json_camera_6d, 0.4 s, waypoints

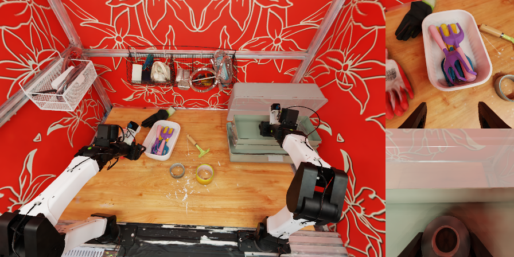R 366 -10 828, 4 -18 98, 100 3 -3, 51. L -249 82 762, 32 0 95, 89 33 -30, 60. Camera 794, -1 -65 -76
{"right": {"position": [0.366, -0.010, 0.828], "rotation": [0.026, -0.983, -0.181, 0.999, 0.032, -0.031], "gripper": 0.051}, "left": {"position": [-0.249, 0.082, 0.762], "rotation": [0.317, -0.942, -0.107, 0.892, 0.335, -0.304], "gripper": 0.060}}

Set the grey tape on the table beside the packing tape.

{"right": {"position": [0.362, -0.006, 0.782], "rotation": [0.021, -0.984, -0.178, 0.999, 0.026, -0.025], "gripper": 0.039}, "left": {"position": [-0.249, 0.082, 0.762], "rotation": [0.317, -0.942, -0.107, 0.891, 0.335, -0.306], "gripper": 0.060}}
